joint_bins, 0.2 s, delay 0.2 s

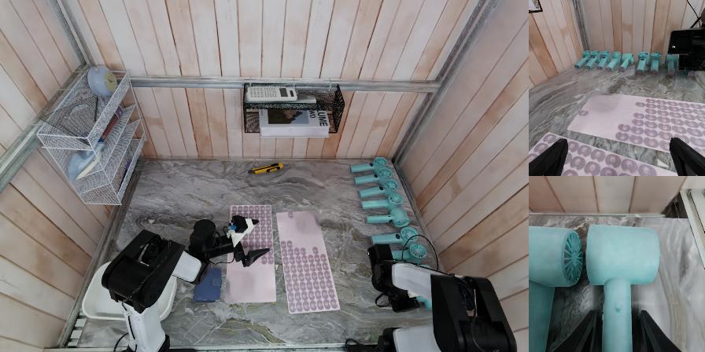R joints -3 83 24 -32 45 87, 155 -430 15, -5 -71 -71, -100 2 6, 47. L joints -23 107 31 65 47 12, 318 33 118, 32 -94 -13, -95 -31 -6, 94. Camera -93 48 896, 64 -3 -76, -2 -100 3

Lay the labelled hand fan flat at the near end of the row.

136 105 129 111 128 127 127 128 128 128 128 128 128 255
